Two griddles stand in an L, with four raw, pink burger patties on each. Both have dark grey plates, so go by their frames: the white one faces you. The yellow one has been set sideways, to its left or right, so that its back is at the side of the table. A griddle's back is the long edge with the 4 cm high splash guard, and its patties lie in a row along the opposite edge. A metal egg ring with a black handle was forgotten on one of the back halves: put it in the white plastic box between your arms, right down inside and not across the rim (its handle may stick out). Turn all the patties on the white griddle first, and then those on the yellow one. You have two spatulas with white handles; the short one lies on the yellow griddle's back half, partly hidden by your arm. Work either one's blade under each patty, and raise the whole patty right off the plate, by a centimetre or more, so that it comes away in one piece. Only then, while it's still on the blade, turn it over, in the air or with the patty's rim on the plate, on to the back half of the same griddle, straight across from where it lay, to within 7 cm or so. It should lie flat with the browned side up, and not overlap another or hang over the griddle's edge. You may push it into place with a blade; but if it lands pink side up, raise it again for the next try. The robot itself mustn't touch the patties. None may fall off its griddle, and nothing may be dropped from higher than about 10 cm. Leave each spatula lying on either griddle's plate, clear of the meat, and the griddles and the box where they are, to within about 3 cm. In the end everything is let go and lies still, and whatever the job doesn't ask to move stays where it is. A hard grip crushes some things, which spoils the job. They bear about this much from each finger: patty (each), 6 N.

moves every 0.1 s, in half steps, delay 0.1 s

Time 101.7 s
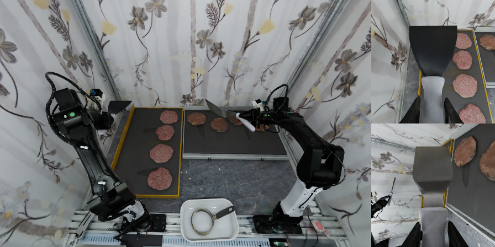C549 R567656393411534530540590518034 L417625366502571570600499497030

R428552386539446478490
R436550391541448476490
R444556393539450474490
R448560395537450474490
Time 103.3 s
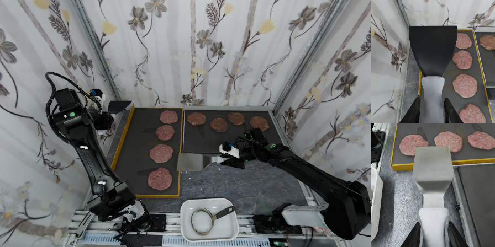C549 R541675343425565512511493599034 L417625366502571570600499497030

R503540446485486489490
R506538458481490491490
R506536464480492493490
R506536464478492493490
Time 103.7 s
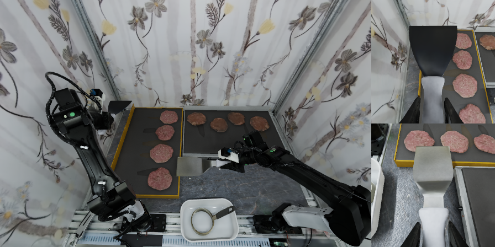C549 R540676341426566513508489599034 L417625366502571570600499497030

R506536462478492493490
R506536462476492493490
R506534462476494493490
R506530466478494495490
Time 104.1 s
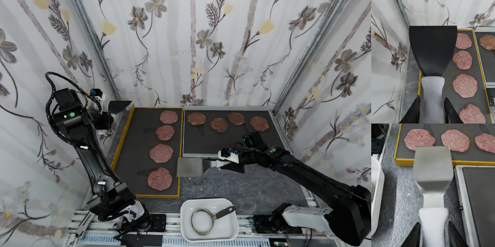C549 R541678340427568511507491599034 L417625366502571570600499497030

R504522472482496497490
R503512480488496499490
R499504488492498500490
R500500494
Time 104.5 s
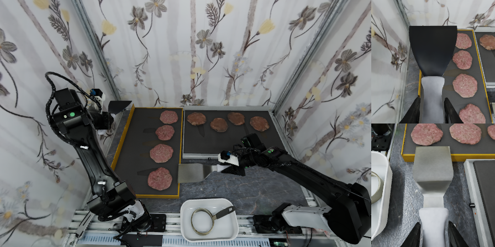C549 R541680336428569505505498600034 L417625366502571570600499497030

R498498498
hold
R500498504
R500498504
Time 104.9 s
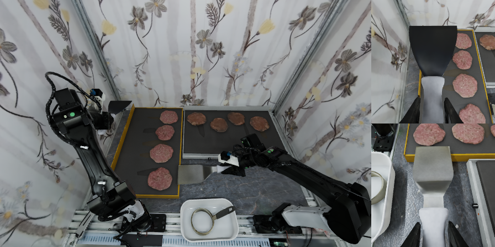C549 R541681336428569503504500600034 L417625366502571570600499497030

hold
R500498504
R500496504
R500496504
R500496504
R498502500
R496508498504500502490
R494512500
R492518502
R490522505504502502490
R488526507
